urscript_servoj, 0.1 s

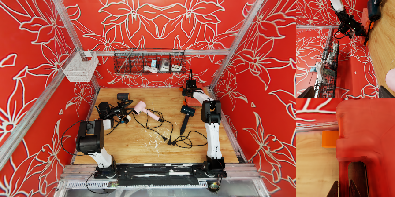R joints 3 144 119 -24 1 9, 637 -281 45, 66 0 -75, -9 -99 -8, 13. L joints 6 96 38 58 72 89, 369 185 210, 42 -91 -1, -1 0 -100, 85. Camera -137 68 877, 65 0 -76, -1 -100 -1
servoj([0.0524, 2.5128, 2.0750, -0.4209, 0.0146, 0.1531]) # right
rq_move(220) # right
servoj([0.1095, 1.6744, 0.6576, 1.0064, 1.2628, 1.5560]) # left
rq_move(31) # left

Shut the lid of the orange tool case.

servoj([0.0638, 2.5139, 2.0586, -0.3622, 0.0804, 0.1452]) # right
rq_move(225) # right
